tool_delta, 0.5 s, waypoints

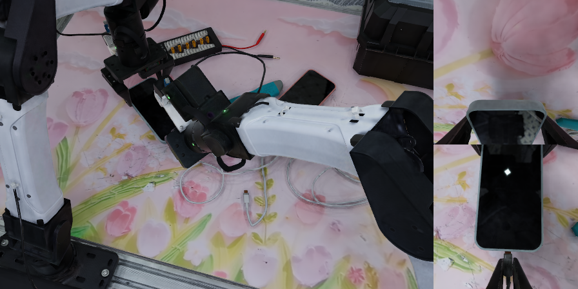R -65 663 418, -36 82 44, 77 -1 64, 8. L -150 659 531, 6 99 -10, 80 1 60, 73. Camera 720, -1 85 52, 100 1 0

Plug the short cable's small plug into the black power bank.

R535502496500513503492 L480498502497486503458
